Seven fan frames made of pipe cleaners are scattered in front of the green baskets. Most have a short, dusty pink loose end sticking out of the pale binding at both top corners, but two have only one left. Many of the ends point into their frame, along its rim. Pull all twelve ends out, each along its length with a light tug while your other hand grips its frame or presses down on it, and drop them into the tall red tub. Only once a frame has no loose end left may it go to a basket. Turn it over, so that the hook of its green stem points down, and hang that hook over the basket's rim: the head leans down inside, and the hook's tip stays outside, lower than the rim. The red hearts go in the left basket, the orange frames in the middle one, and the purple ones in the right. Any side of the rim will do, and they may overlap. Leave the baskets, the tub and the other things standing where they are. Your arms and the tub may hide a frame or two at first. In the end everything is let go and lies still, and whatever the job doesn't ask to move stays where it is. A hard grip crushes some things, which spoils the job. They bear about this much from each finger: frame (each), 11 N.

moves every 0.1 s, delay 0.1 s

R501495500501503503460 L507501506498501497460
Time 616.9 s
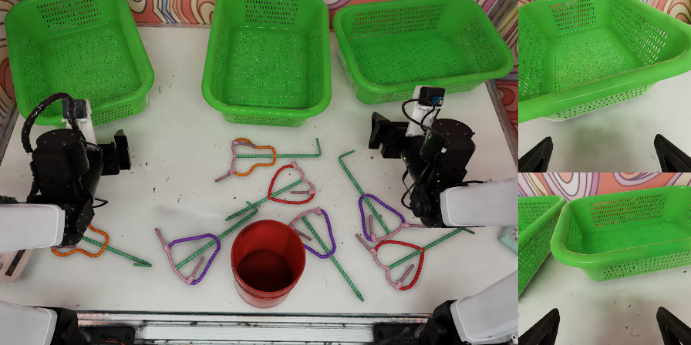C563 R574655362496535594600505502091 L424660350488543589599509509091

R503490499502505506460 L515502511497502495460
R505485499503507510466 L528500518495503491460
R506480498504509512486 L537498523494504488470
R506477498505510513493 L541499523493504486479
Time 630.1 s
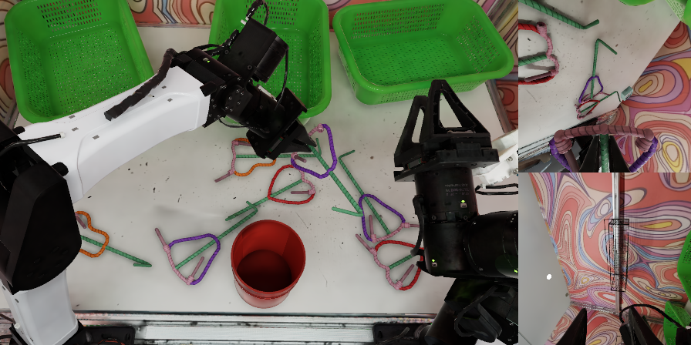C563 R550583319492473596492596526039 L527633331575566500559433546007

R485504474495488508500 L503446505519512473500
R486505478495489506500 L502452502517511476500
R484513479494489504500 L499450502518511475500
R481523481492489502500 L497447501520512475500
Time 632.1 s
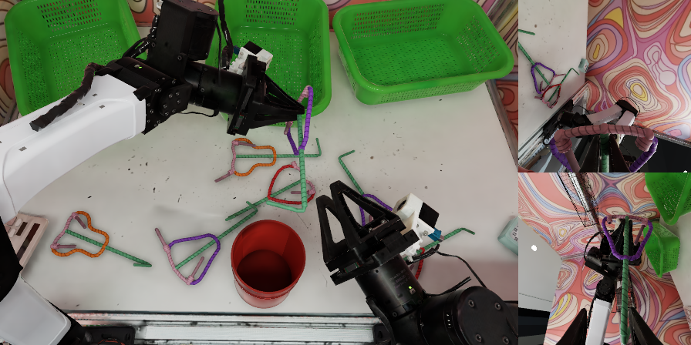C563 R522603296449489586475597497039 L518609330597524494525404511007

R488507501498496498500 L500491500505501497500
R491505501499497499500
R494503500 L501504501
R497500500 L500504501
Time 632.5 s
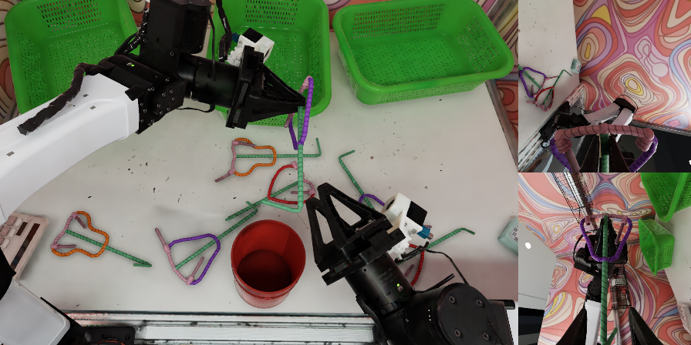C563 R519605296447492584478597496039 L518604329598520494520402504007

R498499500 L500504501
L500503501
L500503501
L500503501
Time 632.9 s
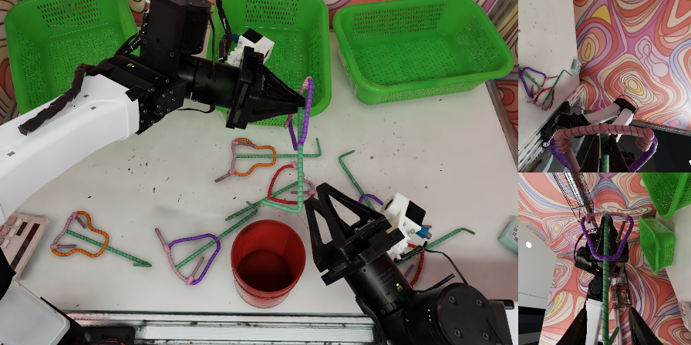C563 R519605296446491584477597496039 L518605329598520494520402504007

L500503501
L500503501
L500503501
L500503501
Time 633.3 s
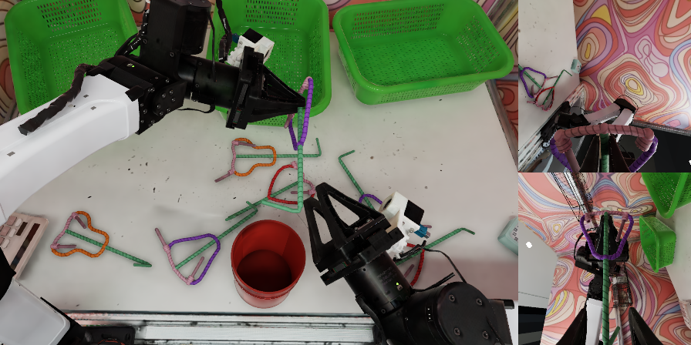C563 R518605296446491584476597495039 L518605329598520494520402504007

L500503501
L500503501
L500503501
L500502501
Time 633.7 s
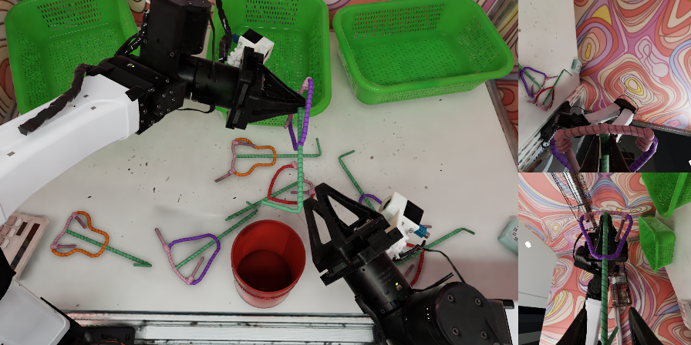C563 R518605296446491583477597495039 L518605329598520494520402505007

L501502501
L501502501
hold
hold
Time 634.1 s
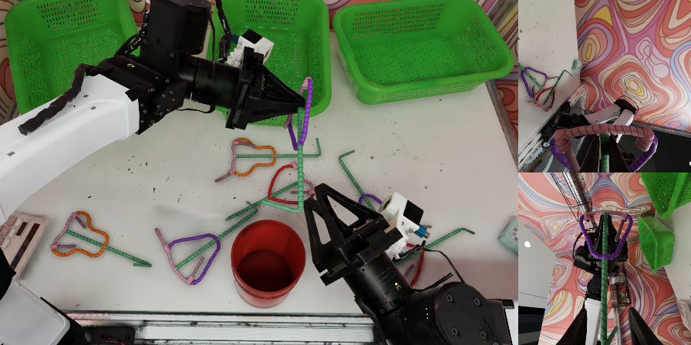C563 R518605296446492583477597495039 L518605330598521494521402505007

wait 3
R497498506499499500500
R495496511498498500500
R492496513498498501500
R489498510498496501500
R489501505498495500500
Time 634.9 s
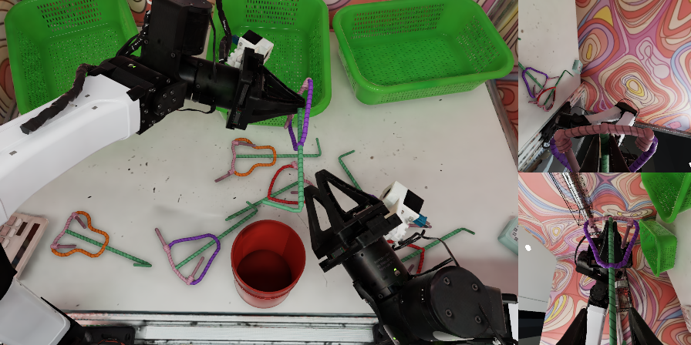C563 R518604300447492585477597494039 L518605330598521494521402505007

R490500504499496501500
R492498503499497501500
R493498503500498502500
R494495504500498503500
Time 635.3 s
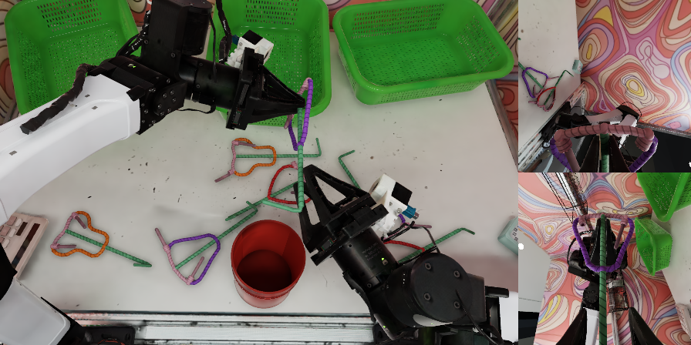C563 R515606303445496584480598492039 L518605330598521494521402506007

R494495505500498503500
R496492503500498504500
R496491502501498504500
R496492502501498504500
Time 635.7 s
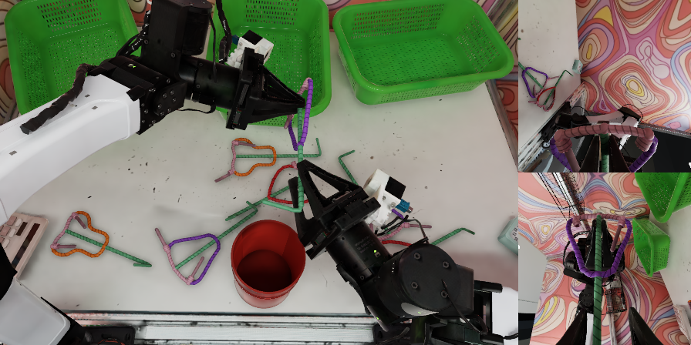C563 R514607304445497583481598491039 L518605330598521494521402506007

R497493502501499504500
R498492500501499504500
R499491499501499504500
R500491499501499504500
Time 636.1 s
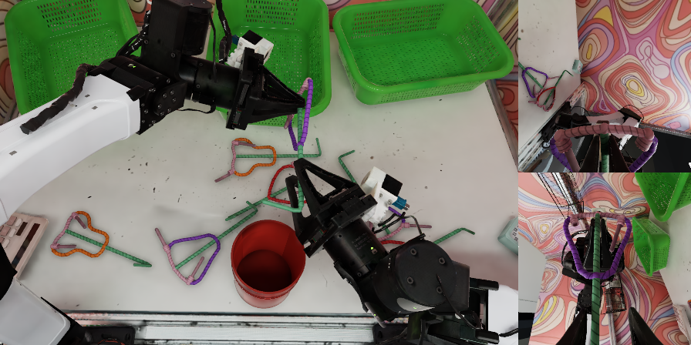C563 R513607305444497583481598491039 L518605330598521494521402506007

R500492499501500504500
R500492499501500504500
R501493499501500504500
R501495500
